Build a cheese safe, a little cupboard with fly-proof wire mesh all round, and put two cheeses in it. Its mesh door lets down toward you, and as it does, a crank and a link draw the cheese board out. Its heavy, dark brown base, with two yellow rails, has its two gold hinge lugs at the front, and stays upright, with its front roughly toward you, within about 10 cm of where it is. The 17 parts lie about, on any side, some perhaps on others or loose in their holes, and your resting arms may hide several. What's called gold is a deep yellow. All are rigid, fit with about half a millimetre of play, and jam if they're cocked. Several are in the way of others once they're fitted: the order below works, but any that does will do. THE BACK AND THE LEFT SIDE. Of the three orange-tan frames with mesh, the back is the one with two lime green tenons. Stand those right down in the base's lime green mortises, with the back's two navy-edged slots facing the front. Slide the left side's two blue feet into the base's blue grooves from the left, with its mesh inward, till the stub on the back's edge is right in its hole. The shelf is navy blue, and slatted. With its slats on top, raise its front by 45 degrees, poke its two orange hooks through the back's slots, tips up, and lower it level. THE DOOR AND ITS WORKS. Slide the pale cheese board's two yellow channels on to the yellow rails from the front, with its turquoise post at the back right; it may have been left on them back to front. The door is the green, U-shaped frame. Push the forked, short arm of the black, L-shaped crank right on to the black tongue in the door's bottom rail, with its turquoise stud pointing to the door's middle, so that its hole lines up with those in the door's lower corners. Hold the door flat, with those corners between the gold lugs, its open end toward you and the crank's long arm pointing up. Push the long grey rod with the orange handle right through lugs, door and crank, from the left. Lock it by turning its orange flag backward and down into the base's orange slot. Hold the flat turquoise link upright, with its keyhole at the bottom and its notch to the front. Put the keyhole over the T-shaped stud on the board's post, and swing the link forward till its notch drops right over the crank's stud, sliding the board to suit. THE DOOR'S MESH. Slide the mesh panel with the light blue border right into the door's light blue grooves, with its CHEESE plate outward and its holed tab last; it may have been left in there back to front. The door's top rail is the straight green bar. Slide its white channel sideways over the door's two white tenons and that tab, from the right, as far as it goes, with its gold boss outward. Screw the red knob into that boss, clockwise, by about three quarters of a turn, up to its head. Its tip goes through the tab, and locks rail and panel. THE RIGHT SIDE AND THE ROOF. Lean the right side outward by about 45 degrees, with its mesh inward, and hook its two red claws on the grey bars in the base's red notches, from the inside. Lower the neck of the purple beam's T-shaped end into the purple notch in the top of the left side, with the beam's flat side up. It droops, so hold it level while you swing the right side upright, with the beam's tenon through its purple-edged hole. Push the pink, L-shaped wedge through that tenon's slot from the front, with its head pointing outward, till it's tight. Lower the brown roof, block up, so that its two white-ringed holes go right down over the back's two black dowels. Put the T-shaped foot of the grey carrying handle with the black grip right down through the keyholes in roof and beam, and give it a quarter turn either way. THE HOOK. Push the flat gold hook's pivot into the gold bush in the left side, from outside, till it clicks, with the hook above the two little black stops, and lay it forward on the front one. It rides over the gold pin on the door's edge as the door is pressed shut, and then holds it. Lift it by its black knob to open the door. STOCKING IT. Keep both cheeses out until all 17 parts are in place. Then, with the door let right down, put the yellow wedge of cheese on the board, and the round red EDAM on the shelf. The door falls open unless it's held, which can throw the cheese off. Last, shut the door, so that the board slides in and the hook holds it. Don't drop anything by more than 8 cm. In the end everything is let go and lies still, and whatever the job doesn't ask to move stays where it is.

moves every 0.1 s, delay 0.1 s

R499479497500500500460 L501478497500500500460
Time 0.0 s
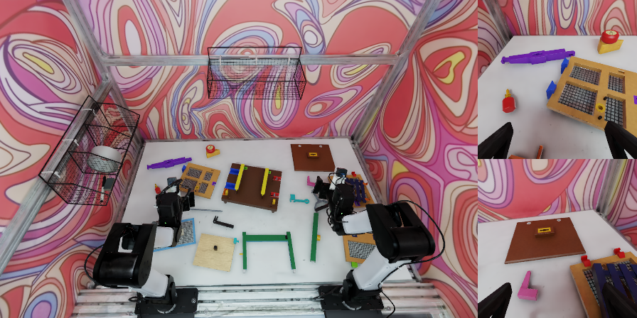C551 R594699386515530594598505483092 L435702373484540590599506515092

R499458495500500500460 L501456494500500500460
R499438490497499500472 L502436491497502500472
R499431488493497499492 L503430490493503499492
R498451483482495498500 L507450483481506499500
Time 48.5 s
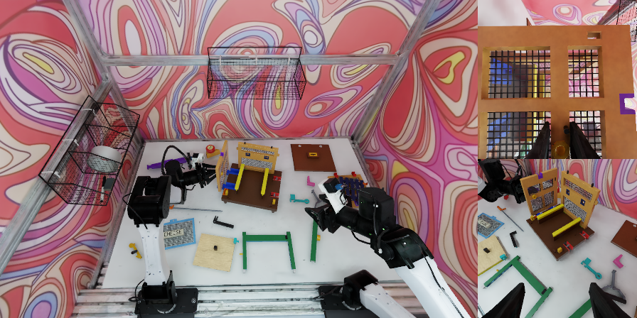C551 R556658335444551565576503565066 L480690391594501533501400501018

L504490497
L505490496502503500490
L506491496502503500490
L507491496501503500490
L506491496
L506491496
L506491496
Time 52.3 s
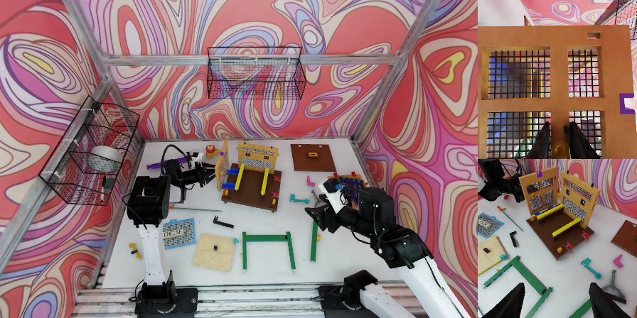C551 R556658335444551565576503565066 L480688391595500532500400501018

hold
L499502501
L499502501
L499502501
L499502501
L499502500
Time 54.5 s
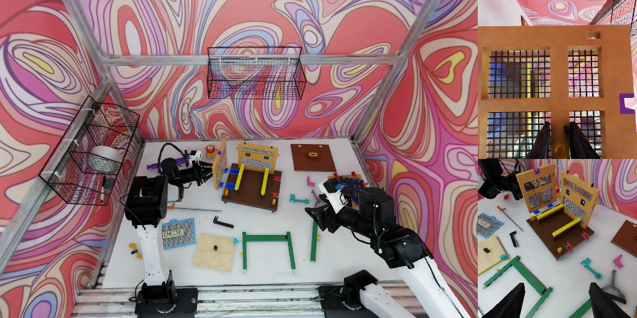C551 R556658335444551565576503565066 L477686391595500530500400498018

L505506501
L505506501
L505506501
L505506501
L505506501498498499490
L503506501498498499490
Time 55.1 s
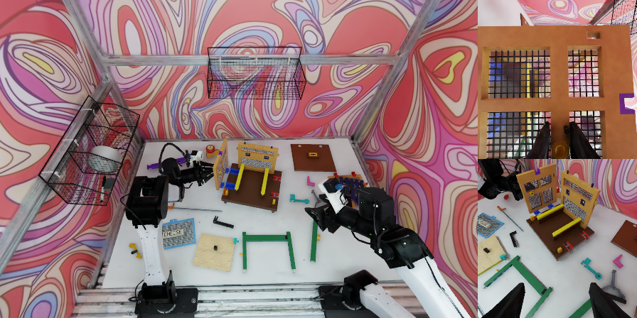C551 R556658335444551565576503565066 L478686390596500529500400498018

L502506501498498499490
L501508502497498499490
L501509502496498499490
L501509502496498499490
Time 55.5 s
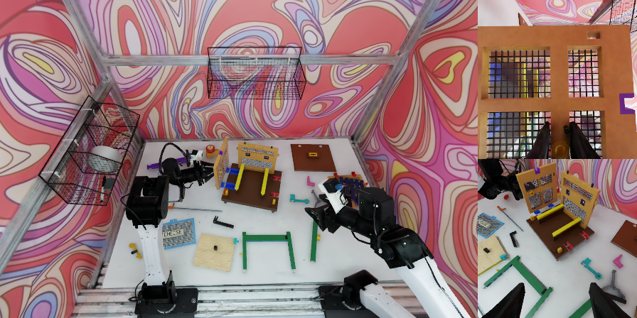C551 R556658335444551565576503565066 L479686390596499528500400497018

L501509502496498500490
L501507501497498500490
L500504501
L500504500
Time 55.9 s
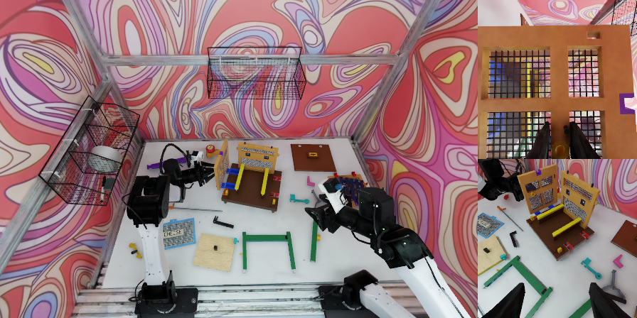C551 R556658335444551565576503565066 L479687391595499530500400499018

L500503500
L500502499
hold
hold
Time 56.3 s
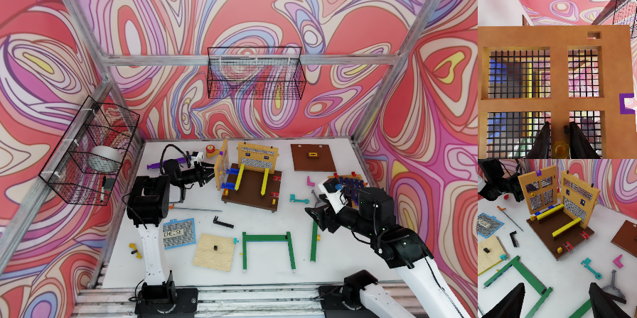C551 R556658335444551565576503565066 L479688391595500531500400500018

hold
hold
hold
L495499501
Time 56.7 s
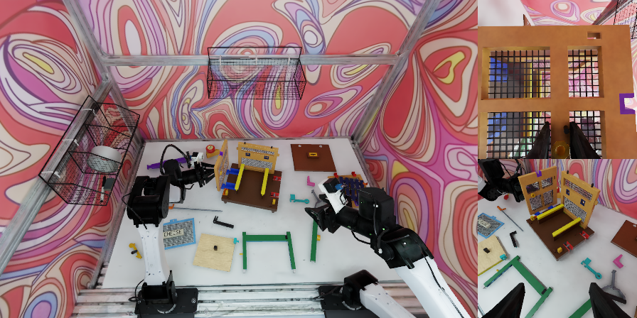C551 R556658335444551565576503565066 L479688391595500531500400501018

L492498502502499500490
L490498503
L492498503
L493498503
L497498501
L502498500
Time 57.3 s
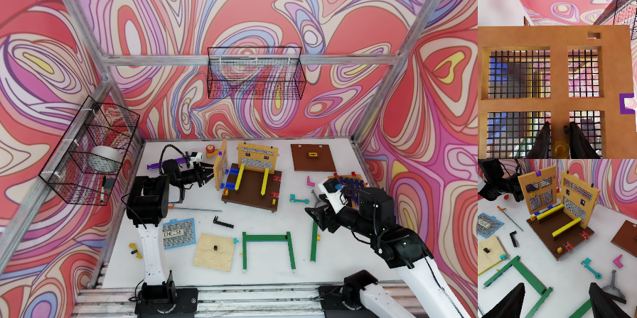C551 R556658335444551565576503565066 L478688391595500531500400500018

L503498500
L503498500
L503498499
L504498499
L503497499
L501496500
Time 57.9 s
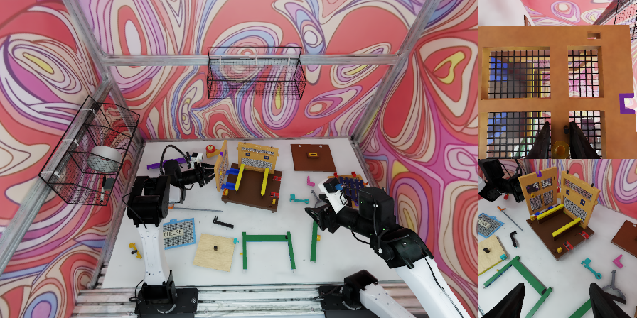C551 R556658335444551565576503565066 L479689391595500531500400501018

L500496501
L500496501
L500496501
L500496500
L500497500
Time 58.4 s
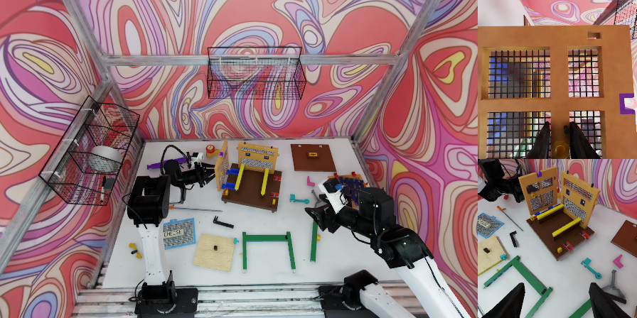C551 R556658335444551565576503565066 L479688391595500531500400500018

L500498500
hold
hold
hold
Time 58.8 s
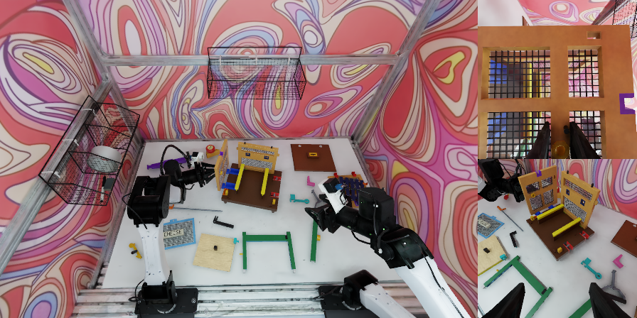C551 R556658335444551565576503565066 L479688391595499531500400499018

hold
L501499500
L502499500
L503499499
L503499499
L503499499
L504499499499501500490
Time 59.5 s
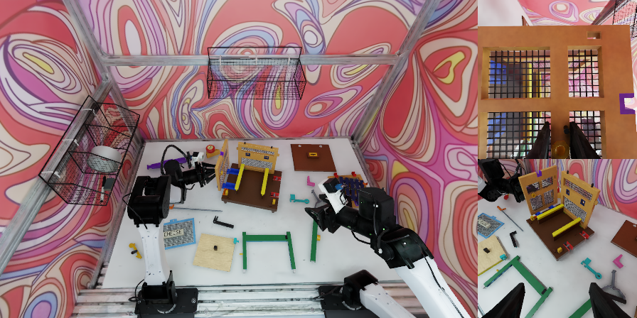C551 R556658335444551565576503565066 L480688391595499531500400498018

L505499499
L506499498
L506499498
L507499498
L507499498
L507499498
L507499498
L507499498
L507499498
L507499498
L506499498
L507499498
L506499498
L505499498
L500499499
L496499499
L494499499
L494499499
L494499500
L496499499
L499499498
L499499498
L500499498
L501499497
L502499497
L503499497
L504499496
L505499496
L506499496
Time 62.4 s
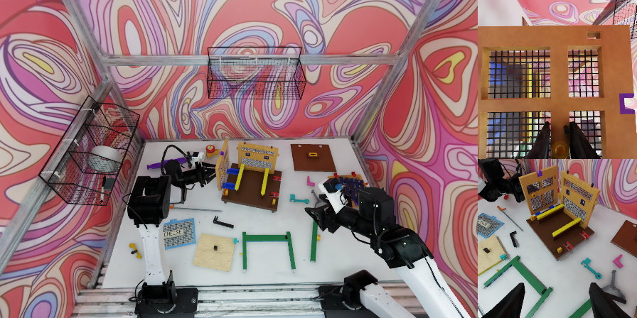C551 R556658335444551565576503565066 L480688391595499532500400499018

L506499496
L507499496
L507499496
L507499496
L507499496
L507499496
L507499496
L507499496
L507499496
L507499496
L500499497
L494499498
L490498498
L490498499
L491498499
L491498499
L494498498
L496498497
L497498497
L497498497
L498498497
L499498497
L500498497
L501498496
L502498496
L503498496
L503499496
L503499496
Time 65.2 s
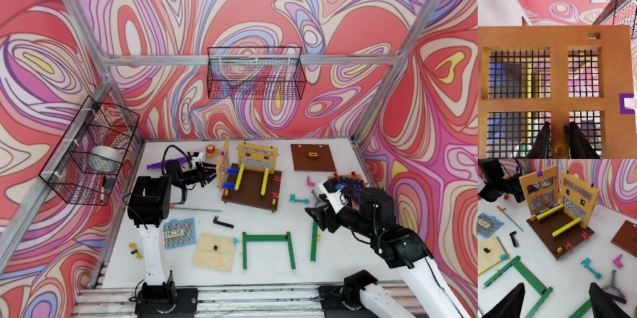C551 R556658335444551565576503565066 L481688391595500532500400499018

L503499496
L502499497
L498499498
L497499498
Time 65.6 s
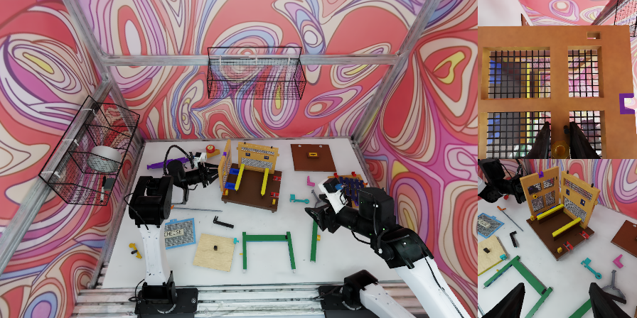C551 R556658335444551565576503565066 L483688390595500532500400499018

L497499498
L497499498
L497499498
L497499498
L497499498
L497499498
L498499498
L498499498
L498499498
L503500496499502500490
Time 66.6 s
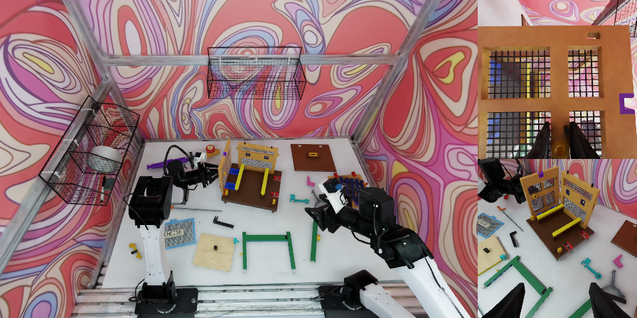C551 R556658335444551565576503565066 L483688390595500532500400499018

L507500494498504499490
L510501492498505499490
L511501491497506499490
L514501489497507499490
L518501489497507499490
L521501488497506499490
L525501487497506499490
L528501486497506499490
L531501485497507499490
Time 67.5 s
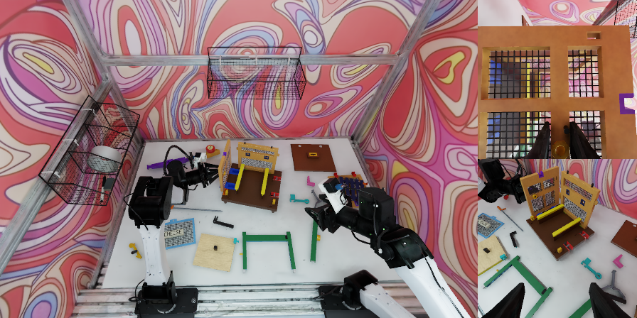C551 R556658335444551565576503565066 L483688390594500533500400499018

L535501485497508499490
L537501484498508499490
L528501486498507499490
L519501488498506499490
